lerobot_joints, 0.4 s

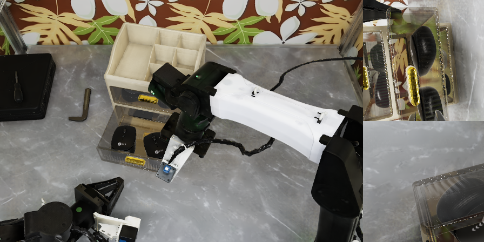R joints 50 107 96 -70 -5 -104, 231 4 144, 2 17 -98, 44 88 17, 0. L joints -71 5 7 -21 -34 79, 153 141 140, 77 -56 -28, -23 16 -96, 15. Camera -125 4 779, 57 0 -82, 0 -100 0
{"right_j1.pos": 50.2, "right_j2.pos": 106.7, "right_j3.pos": 95.9, "right_j4.pos": -70.3, "right_j5.pos": -5.1, "right_j6.pos": -103.7, "right_grip.pos": 0, "left_j1.pos": -70.8, "left_j2.pos": 5.5, "left_j3.pos": 7.4, "left_j4.pos": -21.3, "left_j5.pos": -33.8, "left_j6.pos": 78.9, "left_grip.pos": 16}

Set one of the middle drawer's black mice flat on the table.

{"right_j1.pos": 50.5, "right_j2.pos": 105.9, "right_j3.pos": 104.1, "right_j4.pos": -80.1, "right_j5.pos": -6.5, "right_j6.pos": -103.6, "right_grip.pos": 0, "left_j1.pos": -70.8, "left_j2.pos": 5.5, "left_j3.pos": 7.4, "left_j4.pos": -21.3, "left_j5.pos": -33.8, "left_j6.pos": 78.9, "left_grip.pos": 17}
